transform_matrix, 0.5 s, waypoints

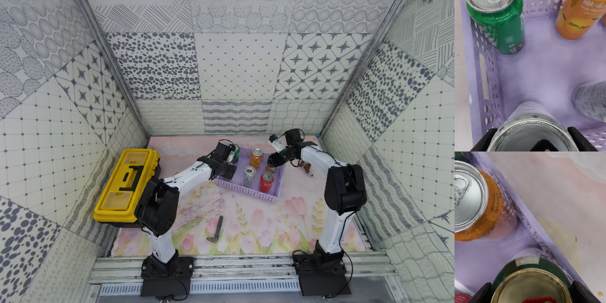R 475 -192 103, 43 30 -85, 56 -83 -1, 65. L 397 60 124, 49 -29 -82, -51 -86 0, 57. Camera -117 76 891, 63 -2 -77, -2 -100 1
right matrix: 0.713 0.556 0.428 0.475 0.470 -0.831 0.297 -0.192 0.521 -0.011 -0.853 0.103; gripper: 0.065
left matrix: 0.709 -0.505 0.492 0.397 -0.414 -0.863 -0.289 0.060 0.571 0.001 -0.821 0.124; gripper: 0.057

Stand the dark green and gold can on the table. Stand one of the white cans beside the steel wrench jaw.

right matrix: 0.740 0.505 0.444 0.431 0.426 -0.863 0.272 -0.187 0.520 -0.012 -0.854 0.223; gripper: 0.048
left matrix: 0.715 -0.486 0.502 0.400 -0.394 -0.874 -0.285 0.062 0.577 0.006 -0.816 0.235; gripper: 0.039
